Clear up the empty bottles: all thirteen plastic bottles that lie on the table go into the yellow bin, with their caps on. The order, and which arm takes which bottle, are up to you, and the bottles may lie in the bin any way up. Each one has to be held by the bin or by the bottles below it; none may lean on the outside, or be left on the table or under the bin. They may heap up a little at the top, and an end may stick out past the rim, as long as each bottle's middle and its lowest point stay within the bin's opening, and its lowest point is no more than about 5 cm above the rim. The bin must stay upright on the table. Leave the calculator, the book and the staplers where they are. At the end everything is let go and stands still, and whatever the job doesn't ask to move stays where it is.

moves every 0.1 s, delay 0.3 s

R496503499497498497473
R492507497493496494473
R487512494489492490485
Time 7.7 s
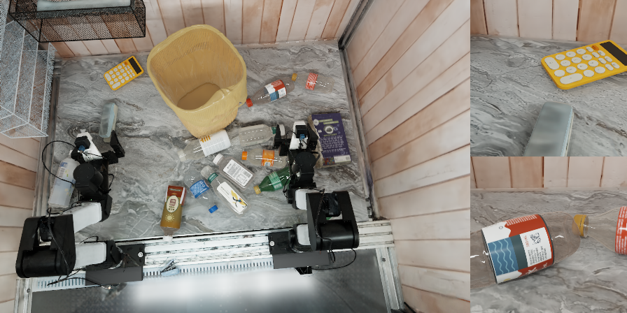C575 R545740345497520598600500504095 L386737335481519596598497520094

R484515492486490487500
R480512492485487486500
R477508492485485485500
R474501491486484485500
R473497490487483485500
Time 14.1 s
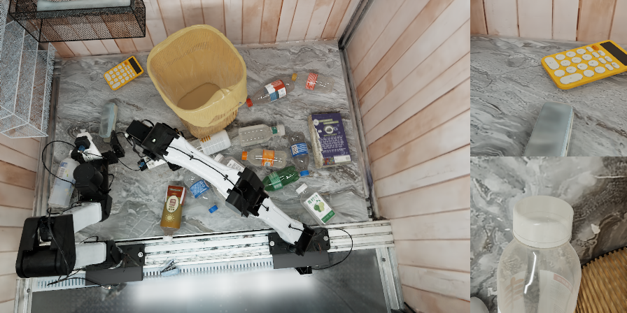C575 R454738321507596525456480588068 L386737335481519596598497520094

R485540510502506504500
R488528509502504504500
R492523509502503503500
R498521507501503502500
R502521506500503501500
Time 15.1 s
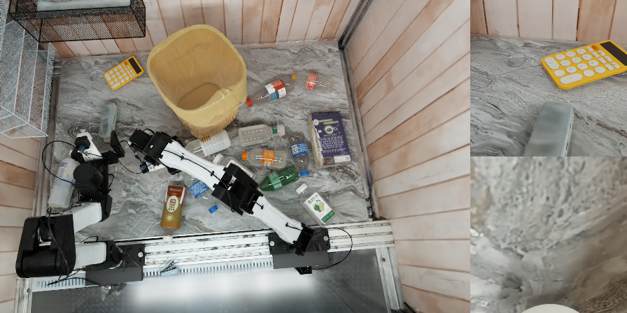C575 R450759323510596525460481590068 L386737335481519596598497520094

R504514504
R505514504499503499500
R504510505
R502507506500503501460
R502505506500503501460
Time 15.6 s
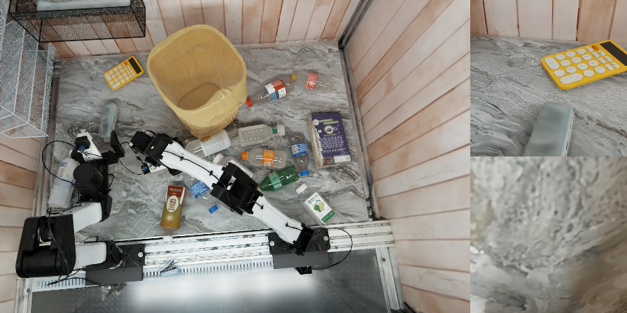C575 R451762322511596524460482590068 L386737335481519596598497520094

R501505505500503501465
R502505505500503501476
R502505505500503501476
R502504504500502501476
R501504503
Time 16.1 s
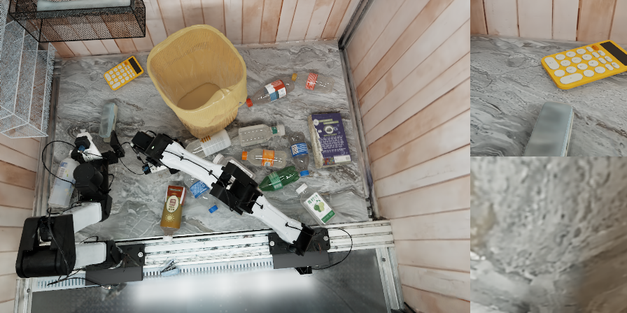C575 R451763322511596524460482590039 L386737335481519596598497520094

R501504502
R502504501
R502504501
R502504501
R502503501
R502503501
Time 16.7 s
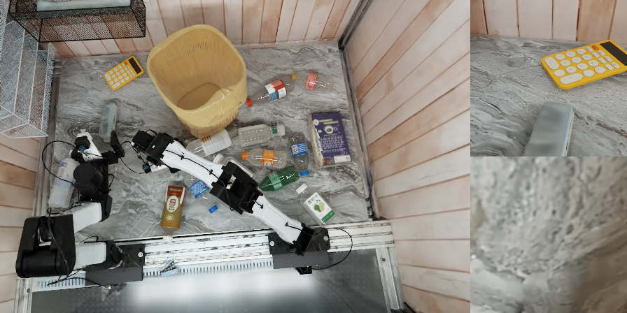C575 R451763323511596524461482590039 L386737335481519596598497520094

R502503501
R505487495498501498490
R509470489497502496490
R509452486498503498490
R507438482500504500490
R506432482503504503490
R505422483505505508490
R504414483509504512490
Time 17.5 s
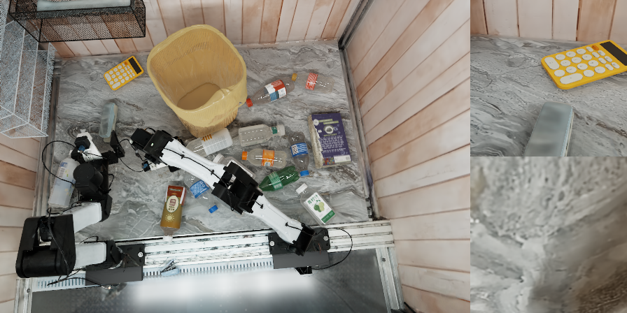C575 R453758323513596523463483591039 L386737335481519596598497520094

R502427487508502511490
R503427488510502512490
R506430489510502512490
R507425488512503513490
R509417488514503516490
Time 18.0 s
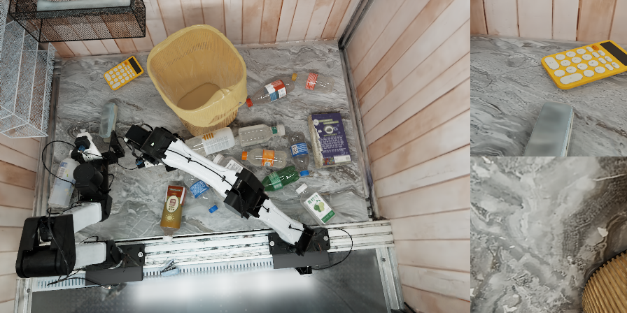C575 R454737320506596528471475592039 L386737335481519596598497520094

R510414488515503517490
R511414490516503519490
R512417491516503519490
R510418493517502520490
R508418495518501522490
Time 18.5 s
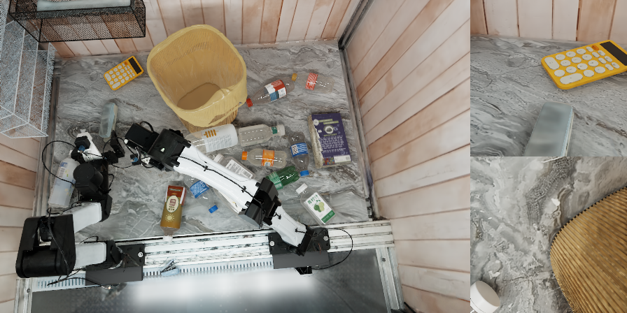C575 R456717317494592538479462590039 L386737335481519596598497520094

R506416498519501524490
R505414500519500525490
R504413502519499526490
R502411505520499527490
R502428504516499522490
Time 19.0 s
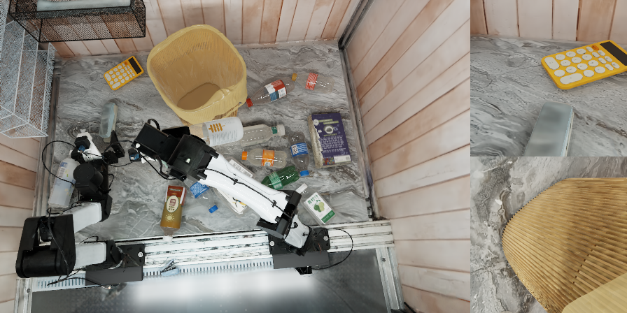C575 R459694316478582553491444583039 L386737335481519596598497520094

R503426505517498523490
R504422508517498524490
R503414511518497528490
R503425506515497525490
R501424504515496526490
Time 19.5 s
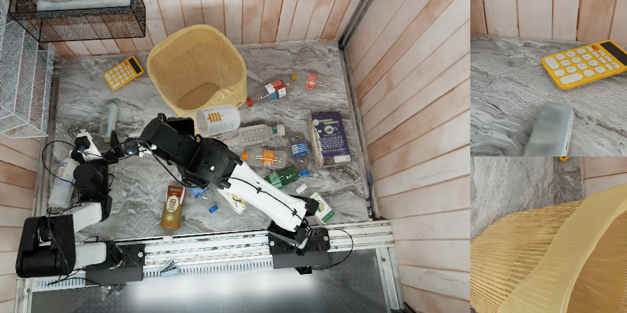C575 R458675319462567563503433574039 L386737335481519596598497520094

R502424508514495528490
R503420516515495531490
R506426524513496530490
R506432526512496529490
R503445525509495526490
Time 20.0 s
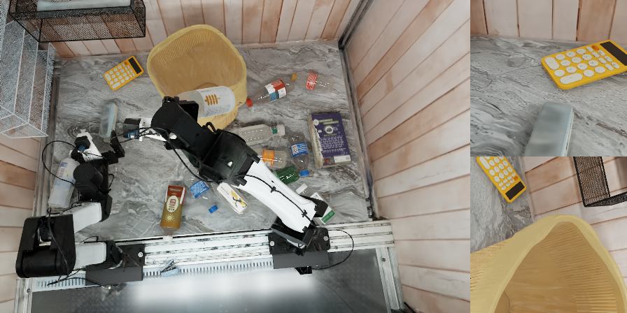C575 R458661326449551569519428567039 L386737335481519596598497520094

R499457527507495523490
R494473527503494520490
R490486528499494517490
R488496524496494515490
R488500521495495514490
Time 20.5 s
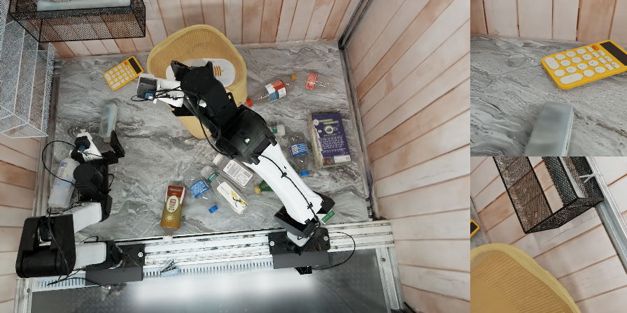C575 R462650342441535573536431563039 L386737335481519596598497520094

R489500515494495513490
R489502512493496513490
R488508511490496511490
R487512510489497511490
R487515508488497510490
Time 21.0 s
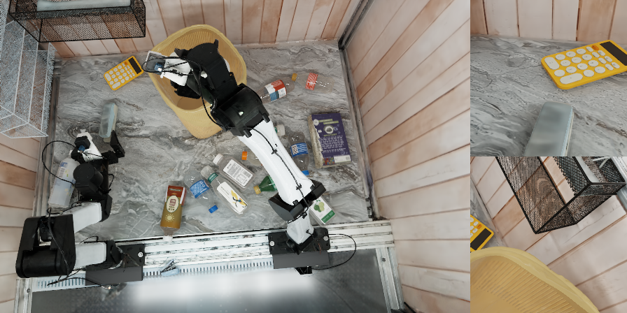C575 R461661355438540567541444572039 L386737335481519596598497520094

R489516506487497509490
R489517504486497509490
R488521504486498509490
R487520503486498509490
R486519502486498509490
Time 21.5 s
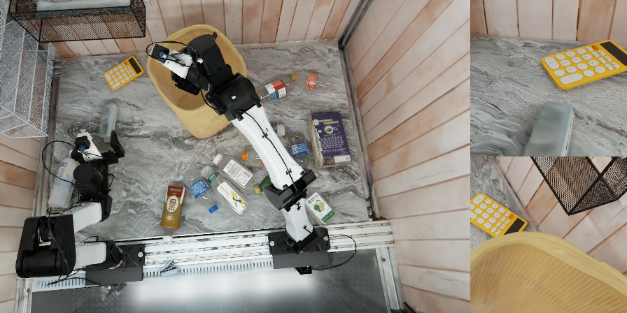C575 R458675362436549559544461581039 L386737335481519596598497520094

R485520504486498509490
R485522504486498509490
R484519503487498510490
R483515502488497511490
R481517502488496511490
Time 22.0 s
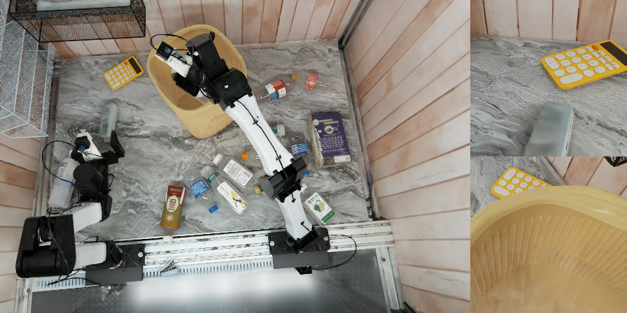C575 R456695367435561546547485587039 L386737335481519596598497520094

R480521504488496511490
R479521505490496511490
R480513505492496511490
R483501503496496510490
R484497502498496510490
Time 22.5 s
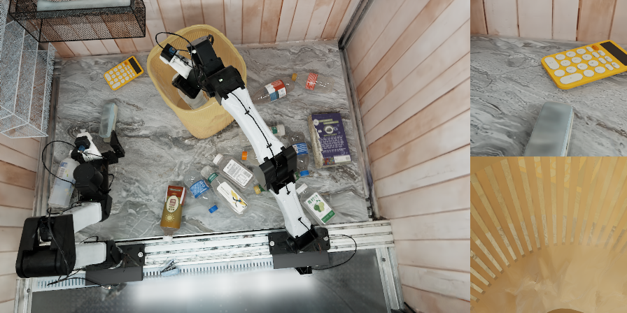C575 R453710369432566534548505588039 L386737335481519596598497520094

R486492502500496509490
R486489503501496509490
R487491502501496508490
R488491502501497507490
R489487501502497507490
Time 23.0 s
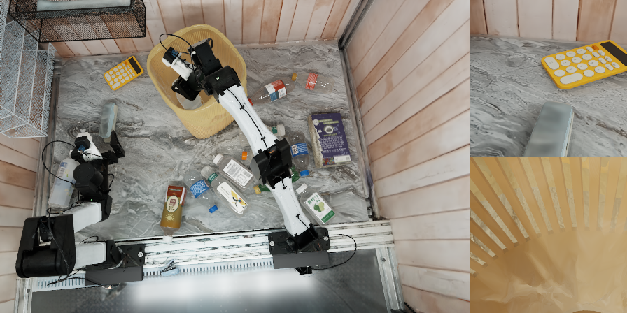C575 R451720371429566525547517587039 L386737335481519596598497520094

R489484502503497508490
R489483502504497508490
R489486502504497507490
R490491501503497505490
R491491500502497505490
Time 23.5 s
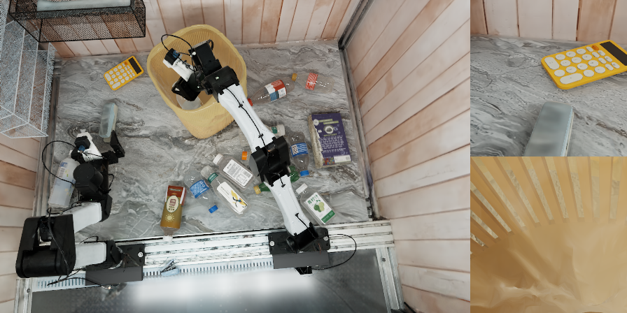C575 R450724372428565523546521586039 L386737335481519596598497520094

R491490500502497505490
R491486499503497505490
R491482499504497505490
R491481499504497505490
R491481499504497505490
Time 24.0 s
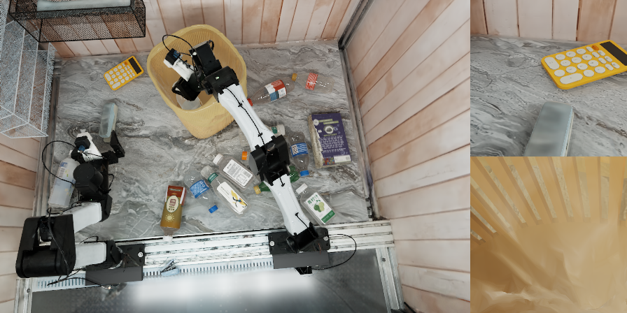C575 R450726373428566522546522586039 L386737335481519596598497520094

R491482499504498505490
R493487499503498504490
R497491499
R499493499
R500495499
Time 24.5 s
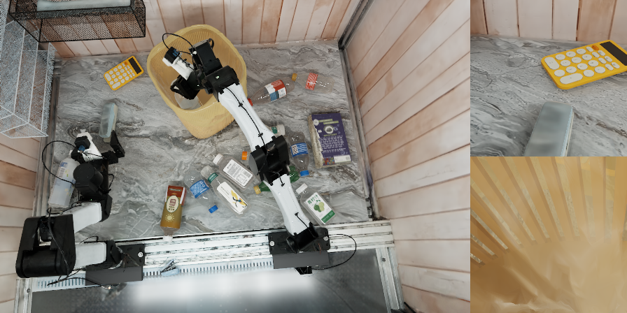C575 R448724373425563522544522587039 L386737335481519596598497520094

R500495499
R501496500
R501496499
R501496499
R501496499
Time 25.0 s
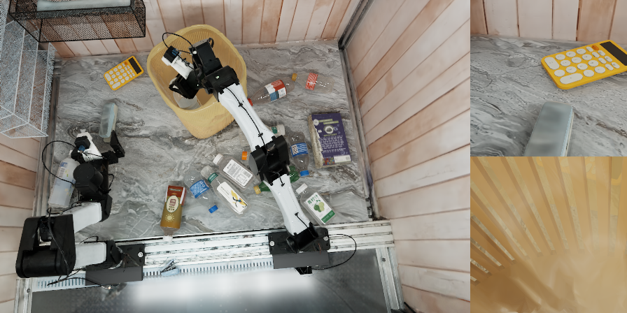C575 R448723373424562522543522588039 L386737335481519596598497520094

R501496499
R501497499
R501497499
R501497499
R501495500
R500495500
R500497500
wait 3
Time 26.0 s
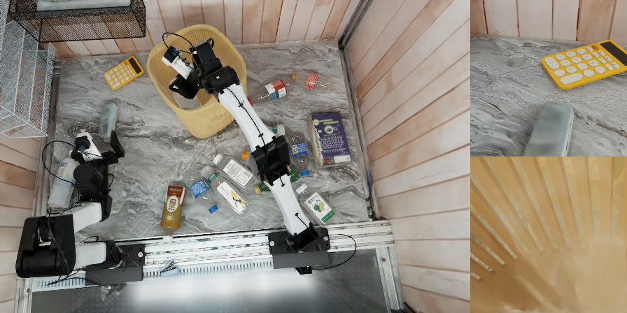C575 R448722373424561522543522588039 L386737335481519596598497520094

R500499500500500500519
R500499501500500500519
R500499501500500500517
hold
R500502500
R501506499
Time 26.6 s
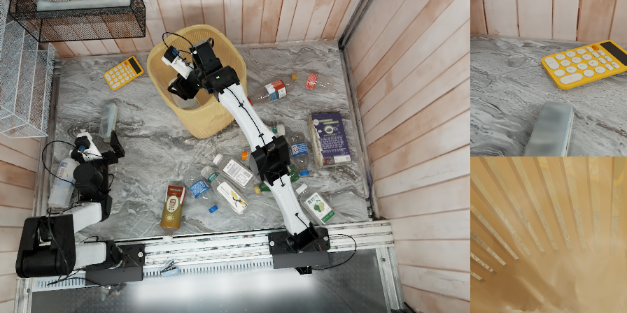C575 R448722373424561522543522588057 L386737335481519596598497520094

R506496497502501496500
R511486496505503494500
R517474493508503492500
R520464491512502491500
R519461489513501491500
